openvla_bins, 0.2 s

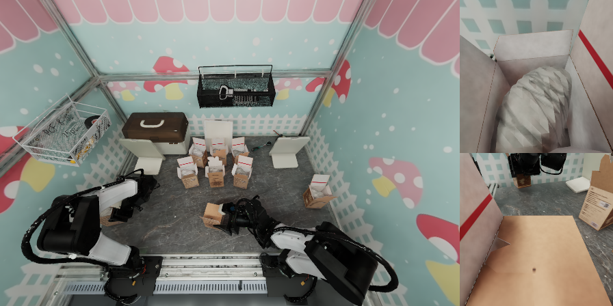R -47 276 686, -92 6 38, 21 -74 64, 69. L -512 259 710, -84 45 30, -17 -75 64, 71. Camera 795, 0 -63 -77

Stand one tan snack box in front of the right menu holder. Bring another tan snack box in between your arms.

128 129 128 127 128 128 172 127 128 128 128 128 128 164
